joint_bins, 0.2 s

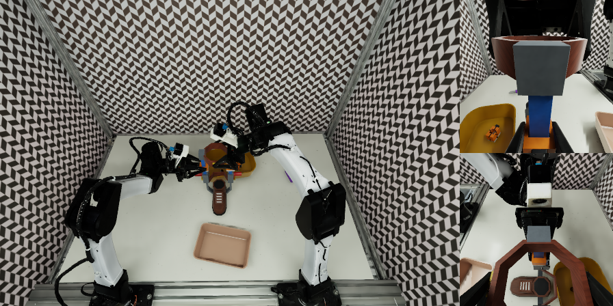R joints 21 110 110 -54 -53 -51, 376 -11 286, 2 87 -50, 100 -1 3, 84. L joints -13 111 61 48 77 4, 380 44 215, -1 -100 0, -100 1 -2, 25. Camera -114 -56 892, 63 0 -77, -1 -100 -1

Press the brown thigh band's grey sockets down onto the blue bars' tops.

128 126 125 131 128 128 118 128 128 128 128 128 128 0
